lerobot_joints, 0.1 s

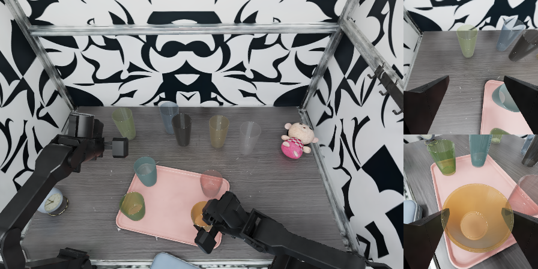R joints 56 52 22 -10 1 0, 158 -69 106, 43 63 -65, 83 -56 0, 76. L joints -11 73 67 -40 -6 -7, 355 254 232, 70 -3 -72, -4 -100 0, 86. Camera -123 -60 888, 62 0 -79, 0 -100 0
{"right_j1.pos": 56.5, "right_j2.pos": 52.3, "right_j3.pos": 22.5, "right_j4.pos": -10.5, "right_j5.pos": 0.6, "right_j6.pos": 0.1, "right_grip.pos": 89, "left_j1.pos": -11.3, "left_j2.pos": 73.1, "left_j3.pos": 67.3, "left_j4.pos": -40.4, "left_j5.pos": -6.3, "left_j6.pos": -6.5, "left_grip.pos": 100}

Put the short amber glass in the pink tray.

{"right_j1.pos": 56.3, "right_j2.pos": 53.0, "right_j3.pos": 21.3, "right_j4.pos": -8.6, "right_j5.pos": 0.3, "right_j6.pos": -0.1, "right_grip.pos": 65, "left_j1.pos": -12.4, "left_j2.pos": 74.0, "left_j3.pos": 67.4, "left_j4.pos": -39.7, "left_j5.pos": -7.2, "left_j6.pos": -7.8, "left_grip.pos": 100}
